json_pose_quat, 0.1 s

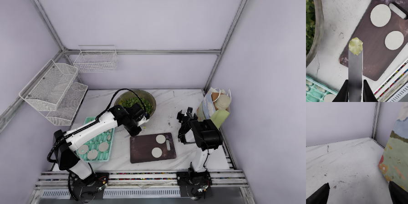R 412 -328 83, 92 -33 -19, -33 -94 2, 93. L 221 37 168, 12 -18 -98, -80 -59 1, 18. Camera -131 -60 876, 64 -1 -77, -1 -100 0
{"right": {"position": [0.412, -0.328, 0.083], "rotation": [0.116, 0.762, -0.122, 0.625], "gripper": 0.093}, "left": {"position": [0.221, 0.037, 0.168], "rotation": [0.052, 0.888, -0.447, 0.097], "gripper": 0.018}}

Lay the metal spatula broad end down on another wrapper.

{"left": {"position": [0.201, 0.015, 0.157], "rotation": [0.064, 0.883, -0.450, 0.117], "gripper": 0.015}}
